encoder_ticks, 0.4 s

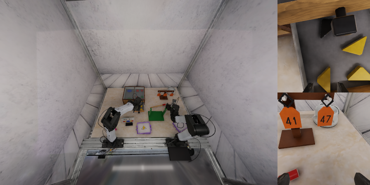R joints 2 89 21 45 17 2, 382 -342 95, 89 -26 -37, -25 -96 8, 88. L joints -37 105 71 -34 -9 -23, 347 81 72, 39 -9 -92, -21 -98 1, 31. Camera -117 59 902, 65 -1 -76, -1 -100 0
2076,3062,2291,2559,2241,2073,88,1629,3242,2852,1657,1946,1782,31

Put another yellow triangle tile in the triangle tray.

2076,3062,2291,2559,2241,2073,88,1627,3260,2824,1695,1943,1779,31
